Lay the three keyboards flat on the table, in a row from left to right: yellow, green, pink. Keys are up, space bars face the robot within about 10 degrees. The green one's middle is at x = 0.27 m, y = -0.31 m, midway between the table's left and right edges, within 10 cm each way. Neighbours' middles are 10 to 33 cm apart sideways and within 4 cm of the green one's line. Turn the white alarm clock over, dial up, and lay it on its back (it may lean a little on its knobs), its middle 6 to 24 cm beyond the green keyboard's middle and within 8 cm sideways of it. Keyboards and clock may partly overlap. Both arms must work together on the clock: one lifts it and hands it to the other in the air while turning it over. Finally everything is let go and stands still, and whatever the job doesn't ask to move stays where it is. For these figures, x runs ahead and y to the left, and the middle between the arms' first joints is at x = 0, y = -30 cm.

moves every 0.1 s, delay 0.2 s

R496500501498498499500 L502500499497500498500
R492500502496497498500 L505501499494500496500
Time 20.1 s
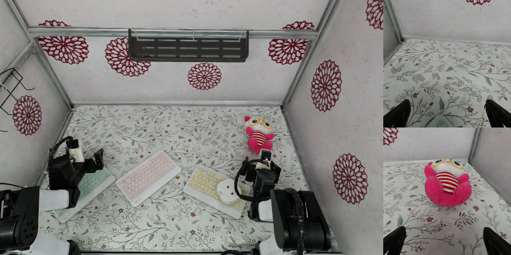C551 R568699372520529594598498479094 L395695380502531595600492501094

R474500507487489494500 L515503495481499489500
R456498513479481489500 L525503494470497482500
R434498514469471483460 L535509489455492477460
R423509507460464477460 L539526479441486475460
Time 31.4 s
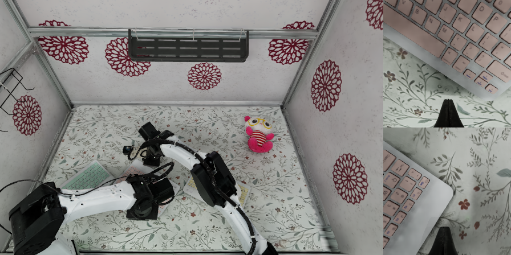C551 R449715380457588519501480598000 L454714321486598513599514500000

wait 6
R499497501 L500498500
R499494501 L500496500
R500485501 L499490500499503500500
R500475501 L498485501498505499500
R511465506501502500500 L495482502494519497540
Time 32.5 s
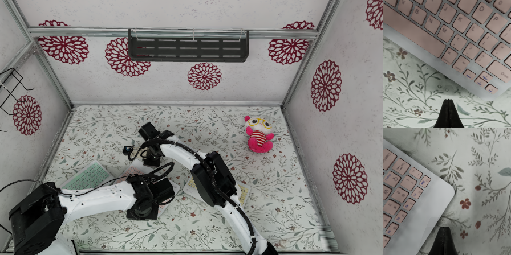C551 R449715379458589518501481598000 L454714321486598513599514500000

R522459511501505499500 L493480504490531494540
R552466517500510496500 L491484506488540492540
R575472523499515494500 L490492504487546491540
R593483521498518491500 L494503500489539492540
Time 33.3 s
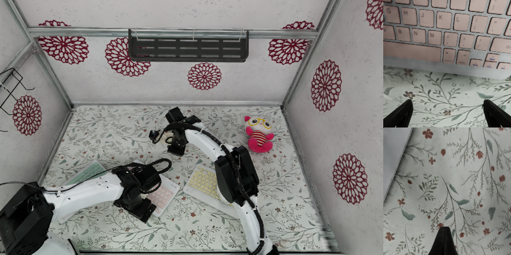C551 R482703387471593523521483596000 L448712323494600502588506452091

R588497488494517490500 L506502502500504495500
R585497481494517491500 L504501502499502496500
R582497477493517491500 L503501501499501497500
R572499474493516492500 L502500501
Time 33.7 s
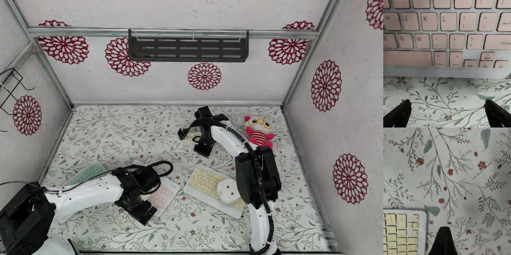C551 R508704385483596521537487592000 L449714323497600502584504446093

R562499474493514493500 L502500500
R540500479494510494500
R524500485496506496500
R510500492497503498500
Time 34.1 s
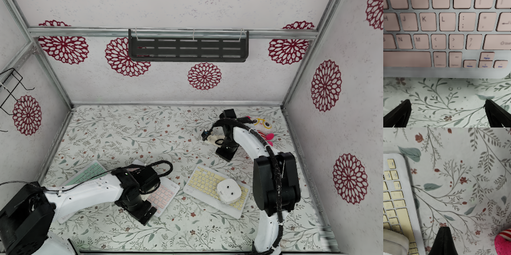C551 R535703378495598517554488583000 L449714323498600501584502446093

R505501493498502499500
R502500495
R502500496
R502499497
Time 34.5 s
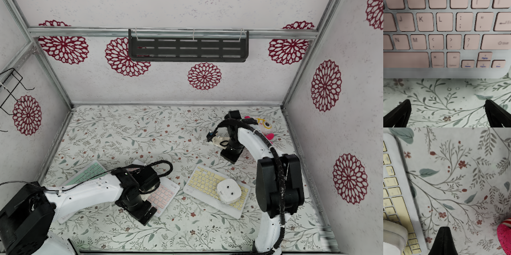C551 R538703376497599516556488582000 L449714323499600500584501445093

R502498497
R501499497
R501499498
R501500498
hold
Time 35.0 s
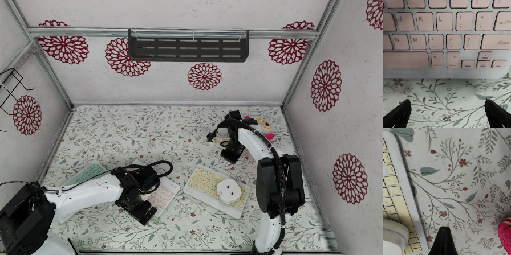C551 R539703376498599515557488582000 L449714323499600500584501445093

hold
hold
hold
L500500501
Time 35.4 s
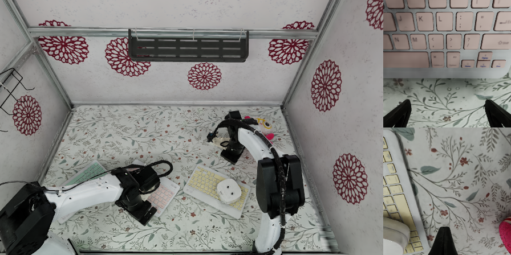C551 R539703375498599515557489581000 L449714323499600500584501445093

L500503501
L500508501
L500513501
L501517501
L501520502
L502521504
L503519505
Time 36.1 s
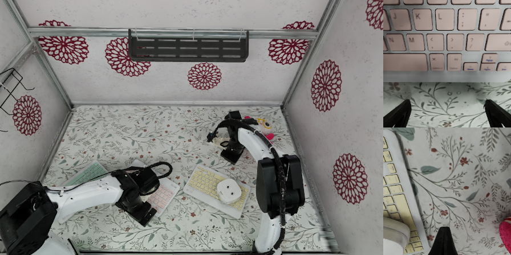C551 R539703375498599515557489581000 L449717322500600501584501445093

L508519510
L510518514
L517515522500497500500
L524513530501494500500
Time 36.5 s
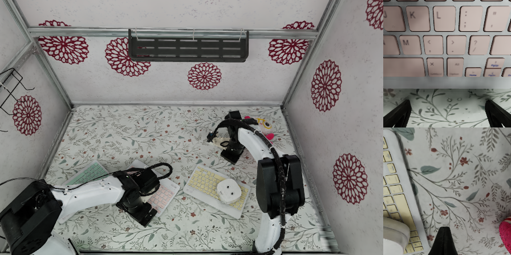C551 R539703375498599515557489581000 L449719323500600499584500446093

L531512539502490499500
L538511548502487499500
L532514543504485499500
L527515537503484499500
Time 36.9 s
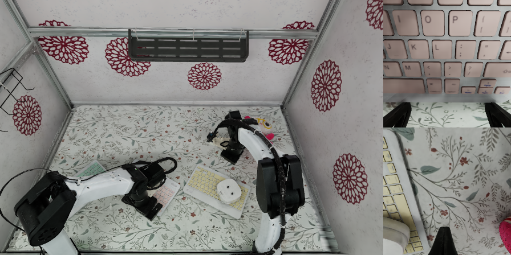C551 R539703375498599515557489581000 L455719329498600497586500450093

L530516544503481500500
L537514553503478499500
L528512545504480499500
L529510548502478500500
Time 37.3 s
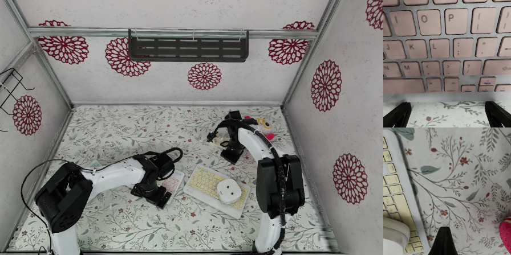C551 R539703375498599515557489581000 L461719336499600498591500458093

L518507532502484500500
L508507516500488501500
L504499505499492501500
L502492498499495501500
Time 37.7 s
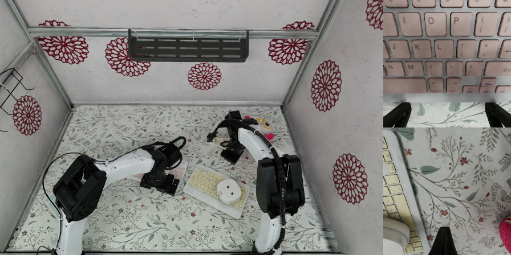C551 R539703375498599515557489581000 L468719347501600500596500472093

L501486494500497501500
L500481491
L501480491
L501483493
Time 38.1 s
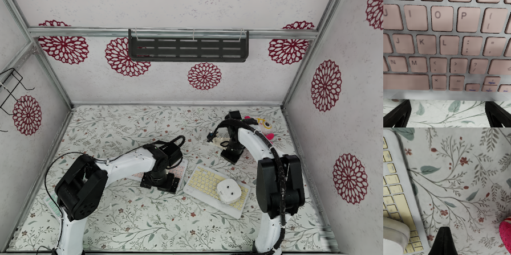C551 R539703375498599515557489581000 L468718347500600499598500478093

L502490493
L501497494
L501500495
L501501495
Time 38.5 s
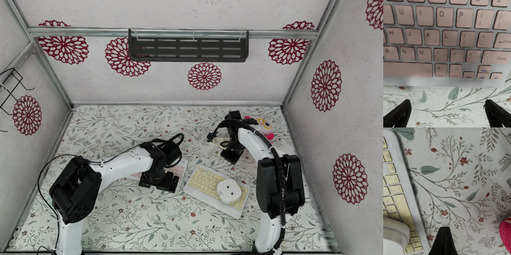C551 R539703375498599515557489581000 L468714347501600501598499479093

L500500500500500500500
hold
hold
L502499499
L502500499
L502500499
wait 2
L501497500
L500496500
L500489502
L501483503
L503479519502501499500
L505479535504501498500
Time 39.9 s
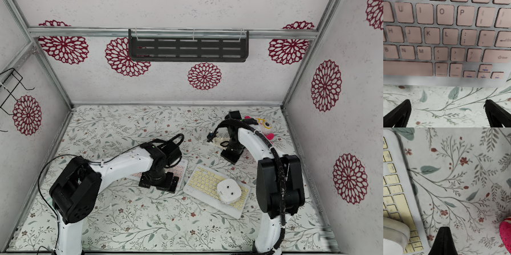C551 R539703375498599515557489581000 L468714347501600500598500480093

L503485560506502498500
L497498576506502500500
L488508585505503503500
L483510586506504504500
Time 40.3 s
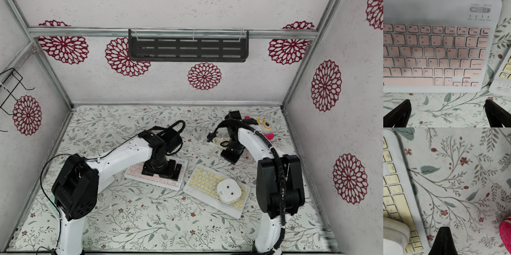C551 R539703375498599515557489581000 L472706360507599508598495479093

L480509576505505504500
L479509564505505504500
L483514538502505505500
L488520519499504505500
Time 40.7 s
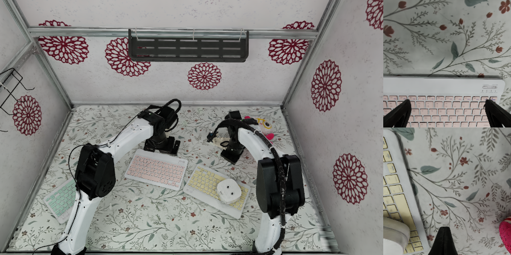C551 R539703375498599515557489581000 L469707388508598516598496479093

L492522504497503505500
L496520502498502503500
L497514502499501503500
L497513502
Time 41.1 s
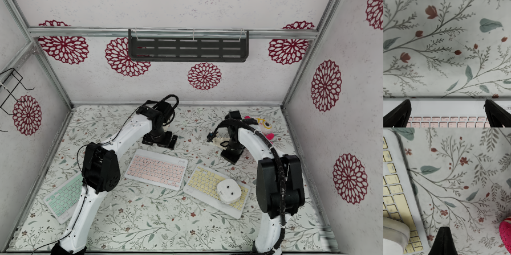C551 R539703375498599515557489581000 L466709395506598517597498476093

L497512502
L498512502
L498512502
L498512502
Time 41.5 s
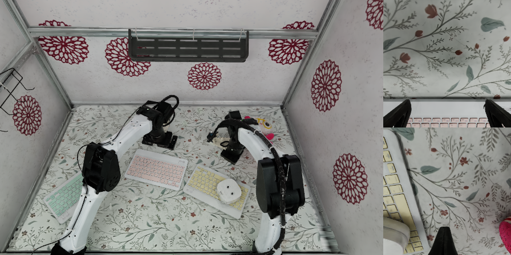C551 R539703375498599515557489581000 L465710395506598517597499476093

L498511502
L499507502
L500501502
L501498502
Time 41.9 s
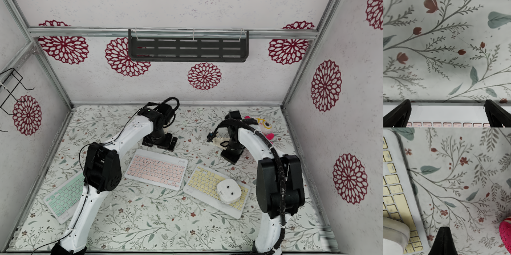C551 R539703375498599515557489581000 L465713395503599516597501475093

L501497502
L501497501
L501498501
L501498501
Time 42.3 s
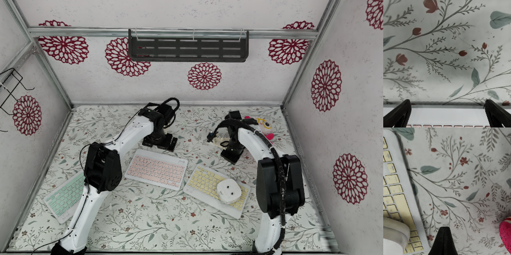C551 R539703375498599515557489581000 L465713396503599516597501475093

L500498501
L500498501
L500498501
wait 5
L500501499
L500504499
L500510499
L500515500
L499521499
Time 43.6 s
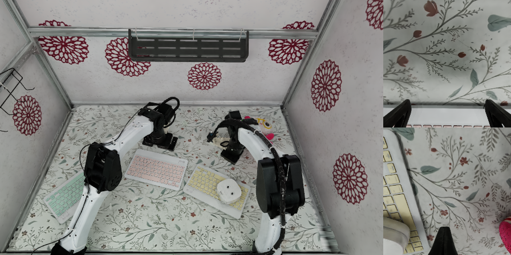C551 R539703375498599515557489581000 L465713396504599517597501475093

L499524499
L499526499
L499527499
L498526497498500500500
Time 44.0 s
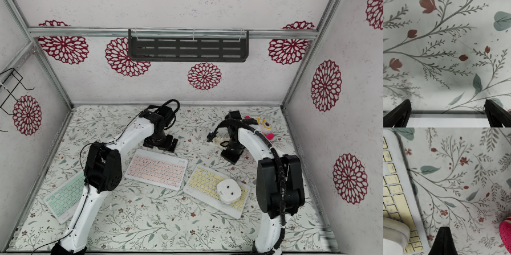C551 R539703375498599515557489581000 L465717396504598517597500475093

L497525493497500501500
L495523484493500502500
L493522477491500503500
L489521465487499503500
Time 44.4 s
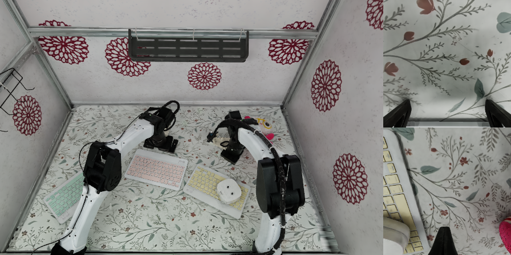C551 R539703375498599515557489581000 L465718397505598519597500475093

L486520454484499505500
L483518445481498505500
L483517439480497506500
L483516439481496505500
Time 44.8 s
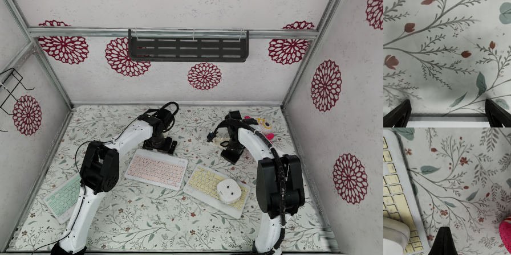C551 R539703375498599515557489581000 L464718394505598518597500475093

L484515441482496505500
L488513450485497504500
L491511458487498504500
L494503469488499503500
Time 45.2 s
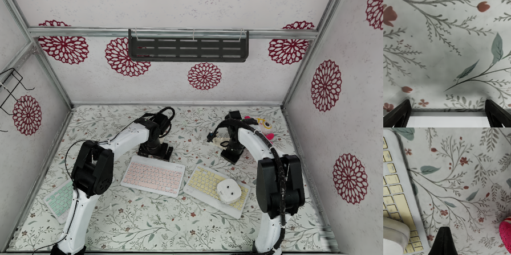C551 R539703375498599515557489581000 L460718386503599512598500478093

L496495476489499503500
L497490481490500503500
L500485488492500502500
L501491492494500501500
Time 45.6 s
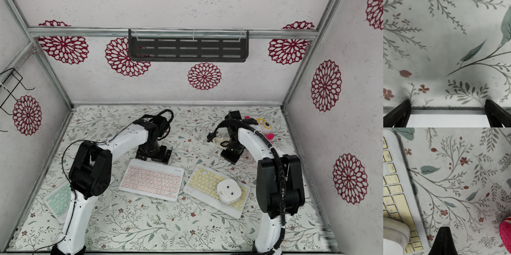C551 R539703375498599515557489581000 L459717381501600507598500479093

L500499491493500502500
L499505489493500502500
L500508489494500502500
L500509490495500501500
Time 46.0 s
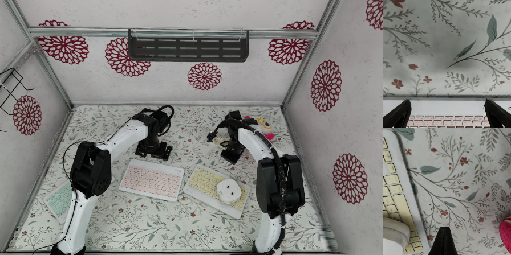C551 R539703375498599515557489581000 L459712381501600506598500479093

L501508491496500500500
L500500500500500500500
hold
hold
L501500498
L501500497
L501500498
L501500498
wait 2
R500498499499503500500 L500496499
R499496497499506501500 L500491500
R498490489498521503500 L500475499
R497483481497535505500 L500461498500499499500
